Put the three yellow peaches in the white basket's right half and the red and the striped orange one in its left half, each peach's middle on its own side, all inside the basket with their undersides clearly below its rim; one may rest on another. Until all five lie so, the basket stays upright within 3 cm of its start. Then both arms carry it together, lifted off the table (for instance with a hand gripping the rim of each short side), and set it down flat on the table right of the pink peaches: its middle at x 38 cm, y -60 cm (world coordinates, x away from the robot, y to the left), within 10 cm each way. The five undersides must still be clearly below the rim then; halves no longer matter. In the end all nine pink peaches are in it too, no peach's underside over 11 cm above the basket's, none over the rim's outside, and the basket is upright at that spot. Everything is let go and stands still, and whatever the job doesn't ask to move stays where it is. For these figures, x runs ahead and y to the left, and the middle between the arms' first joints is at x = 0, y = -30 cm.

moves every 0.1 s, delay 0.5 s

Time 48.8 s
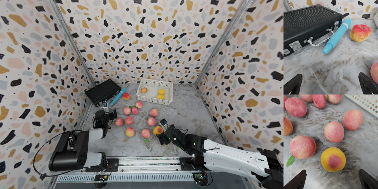C551 R538669309462572558581495559089 L439680357499542591600498502095

R500510503
R499518505
R497528509
R494533513
R491532516
R487529517502499503500
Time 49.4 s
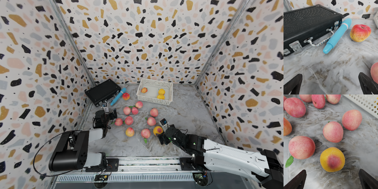C551 R538669309462572558581495558089 L439680357499542591600498502095

R484522515503498504500
R484517514503498505500
R486509511503498505500
R489505510502498504500
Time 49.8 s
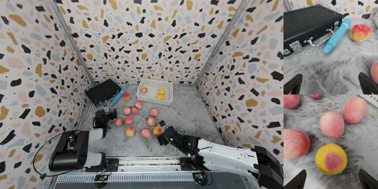C551 R539679310466574558582493557089 L439680357499542591600498502095

R491502507502498503460
R494501504501498502460
R496502502501498501476
R498502501500499501479
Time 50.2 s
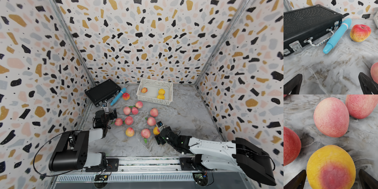C551 R537689314467575558582492557089 L439680357499542591600498502095

R499502501500499500479
R499502501500499500479
R499485503
R499468504
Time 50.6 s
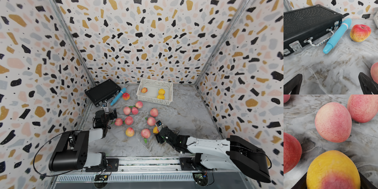C551 R535689315464572559582494557069 L439680357499542591600498502095

R499453514
R499446523
R503459528500499497490
R506472527498499494490
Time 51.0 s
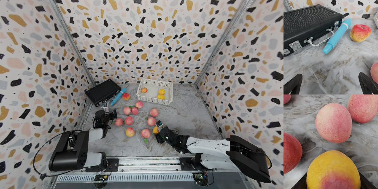C551 R535689315464572559582494557069 L439680357499542591600498502095

R506480529498498494490
R504482533499498494490
R503484536500499495490
R501484537501499496490
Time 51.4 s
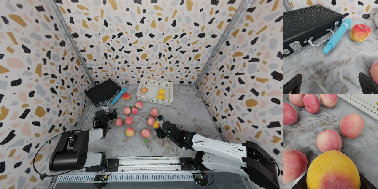C551 R534674321462569562583496555069 L439680357499542591600498502095

R500485539502499497490
R501485541502500497490
R501486543502500497490
R500486544503500498490
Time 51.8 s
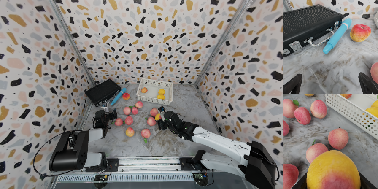C551 R537666332467570563585493552069 L439680357499542591600498502095

R500488545503500498490
R501490545503500498490
R501490547503501498490
R501491548504501498490
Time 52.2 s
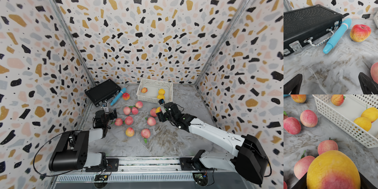C551 R538662344472571565587490549069 L439680357499542591600498502095

R501492548504501498490
R501494548504501498490
R501495549504501498490
R502495550504501499490
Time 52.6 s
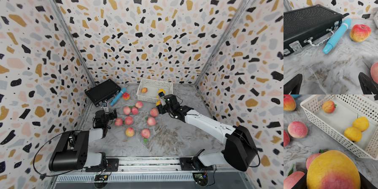C551 R540659358476570567588487545069 L439680357499542591600498502095

R502497550504502498490
R503499550504502498490
R503501549504502498490
R505504549504502498490
